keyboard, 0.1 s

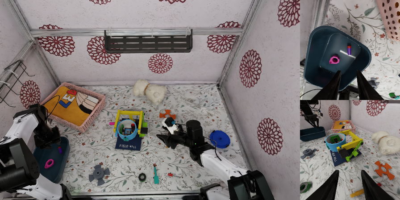R 57 745 425, -77 38 51, 55 -1 84, 50. L -478 793 383, -4 100 0, 86 3 51, 35. Camera 900, 0 76 65, 100 0 0

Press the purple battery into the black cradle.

L> a1 f6 s2
